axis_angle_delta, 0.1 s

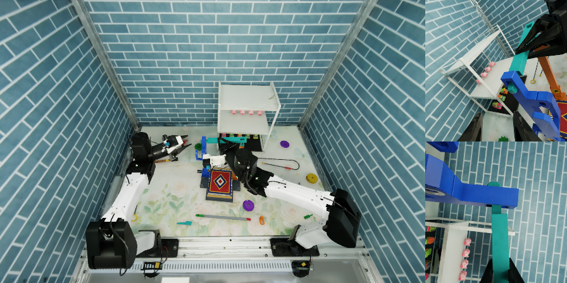R 350 18 318, 91 42 -6, 0 14 99, 14. L 346 160 322, 49 -87 -6, -76 -39 -53, 35. Camera -122 58 892, 63 -1 -78, -1 -100 0

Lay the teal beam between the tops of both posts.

right position: 0.0 -0.1 -1.1; rotation: 0.99 -0.10 0.02 5.0; gripper: 0.0
left position: 0.0 0.0 0.0; gripper: 3.5
